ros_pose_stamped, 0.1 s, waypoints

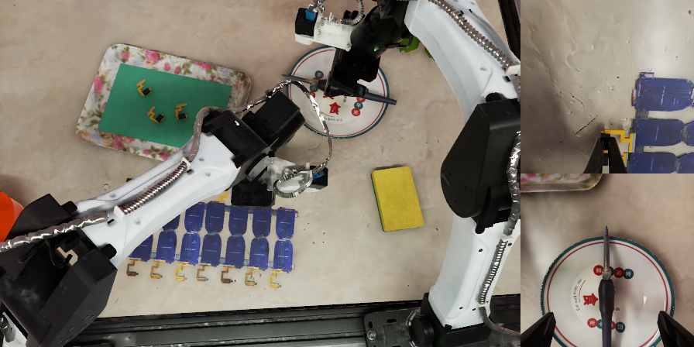R 452 -212 95, 10 32 -94, 93 -36 -2, 92. L 265 -64 30, -4 -20 -98, -98 17 0, 7. Camera 92 -29 750, 27 -4 -96, -11 -99 2
right_pose: {position: {x: 0.4522, y: -0.2115, z: 0.0954}, orientation: {x: -0.813, y: -0.557, z: -0.134, w: 0.105}}
right_gripper: {position: 0.0922}
left_pose: {position: {x: 0.2652, y: -0.0643, z: 0.0303}, orientation: {x: 0.639, y: -0.762, z: 0.066, w: 0.080}}
left_gripper: {position: 0.0073}

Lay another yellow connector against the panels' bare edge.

right_pose: {position: {x: 0.4523, y: -0.2114, z: 0.0955}, orientation: {x: -0.816, y: -0.554, z: -0.132, w: 0.106}}
left_pose: {position: {x: 0.2665, y: -0.0663, z: 0.0220}, orientation: {x: 0.642, y: -0.761, z: 0.057, w: 0.079}}
left_gripper: {position: 0.0000}
